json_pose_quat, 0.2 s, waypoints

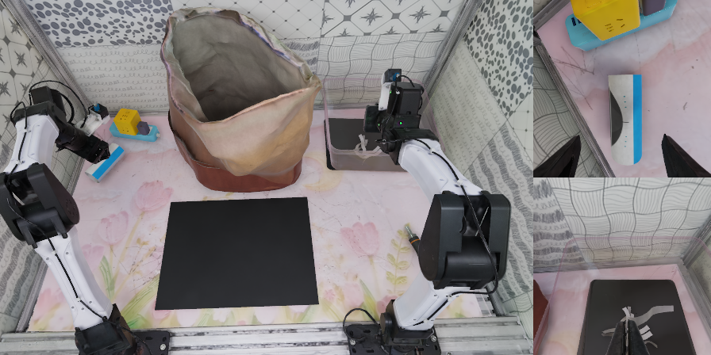R 519 -331 221, 87 -7 -49, -7 -100 1, 2. L 514 465 108, 38 -1 -92, -48 -86 -19, 74. Camera -88 -40 850, 54 1 -84, -3 -100 -3
{"right": {"position": [0.519, -0.331, 0.221], "rotation": [0.022, 0.864, -0.029, 0.502], "gripper": 0.002}, "left": {"position": [0.514, 0.465, 0.108], "rotation": [0.047, -0.945, 0.264, -0.189], "gripper": 0.074}}

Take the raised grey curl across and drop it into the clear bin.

{"right": {"position": [0.525, -0.338, 0.217], "rotation": [0.025, 0.862, -0.041, 0.504], "gripper": 0.000}, "left": {"position": [0.511, 0.467, 0.094], "rotation": [0.037, -0.946, 0.269, -0.178], "gripper": 0.075}}
